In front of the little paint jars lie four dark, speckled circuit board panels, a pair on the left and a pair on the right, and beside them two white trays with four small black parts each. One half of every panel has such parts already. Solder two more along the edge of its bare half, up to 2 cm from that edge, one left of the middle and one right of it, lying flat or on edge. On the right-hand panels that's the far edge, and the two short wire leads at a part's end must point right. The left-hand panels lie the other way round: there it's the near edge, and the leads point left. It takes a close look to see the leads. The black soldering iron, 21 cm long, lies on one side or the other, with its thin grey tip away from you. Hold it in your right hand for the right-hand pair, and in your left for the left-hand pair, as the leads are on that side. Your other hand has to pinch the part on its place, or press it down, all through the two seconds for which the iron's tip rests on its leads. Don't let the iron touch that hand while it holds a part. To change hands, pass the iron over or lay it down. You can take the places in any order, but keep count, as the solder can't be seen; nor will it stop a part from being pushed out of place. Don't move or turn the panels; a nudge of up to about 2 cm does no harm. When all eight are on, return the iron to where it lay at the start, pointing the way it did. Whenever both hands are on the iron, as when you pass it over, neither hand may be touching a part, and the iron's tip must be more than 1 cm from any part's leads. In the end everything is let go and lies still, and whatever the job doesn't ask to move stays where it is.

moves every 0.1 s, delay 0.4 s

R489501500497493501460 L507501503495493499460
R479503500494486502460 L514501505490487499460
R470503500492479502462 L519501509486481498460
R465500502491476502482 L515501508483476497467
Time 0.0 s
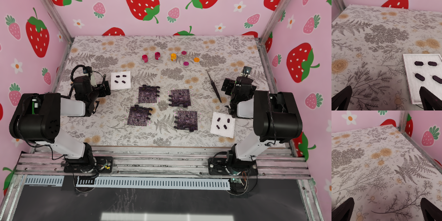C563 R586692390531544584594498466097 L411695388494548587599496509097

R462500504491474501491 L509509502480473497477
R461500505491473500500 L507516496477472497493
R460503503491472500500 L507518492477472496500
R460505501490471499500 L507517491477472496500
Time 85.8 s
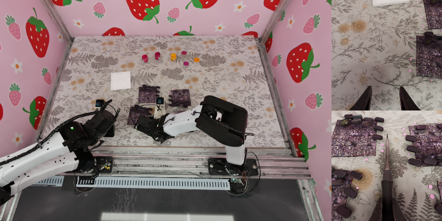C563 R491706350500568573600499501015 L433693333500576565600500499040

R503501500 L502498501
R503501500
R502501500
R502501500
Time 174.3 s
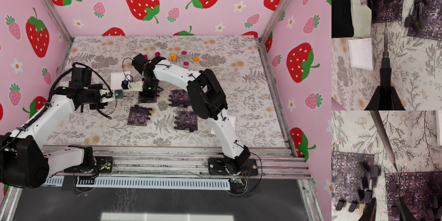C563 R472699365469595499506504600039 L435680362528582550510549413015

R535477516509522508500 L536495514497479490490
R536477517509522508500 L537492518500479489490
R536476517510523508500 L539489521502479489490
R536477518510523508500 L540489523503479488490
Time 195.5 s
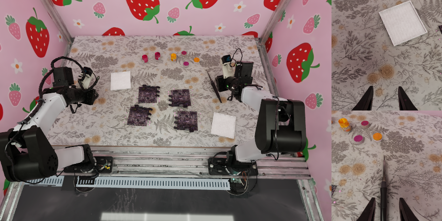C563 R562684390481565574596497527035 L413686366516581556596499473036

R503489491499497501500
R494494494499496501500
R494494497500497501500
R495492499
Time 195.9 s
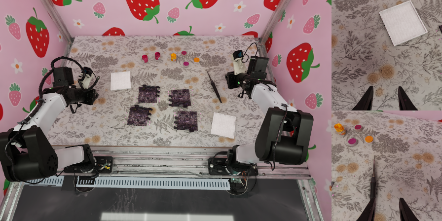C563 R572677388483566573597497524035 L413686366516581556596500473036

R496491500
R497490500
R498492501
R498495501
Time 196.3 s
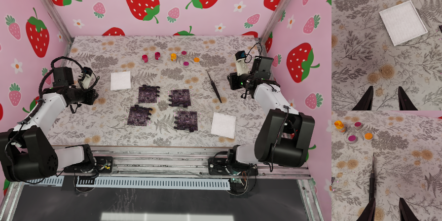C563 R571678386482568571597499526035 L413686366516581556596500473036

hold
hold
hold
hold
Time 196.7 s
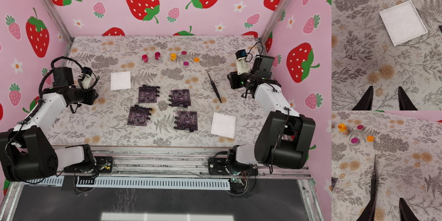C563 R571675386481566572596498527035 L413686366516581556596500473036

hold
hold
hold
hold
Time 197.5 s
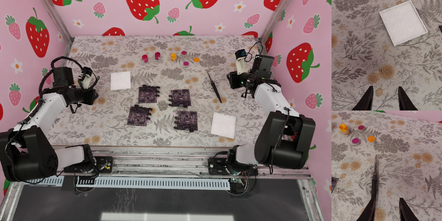C563 R570675386480566572596499527035 L413686366516581556596500473036

hold
hold
hold
hold
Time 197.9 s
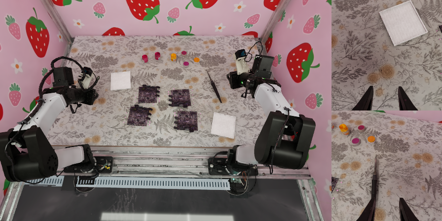C563 R570675386480566572596499527035 L413686366516581556596500473036

done
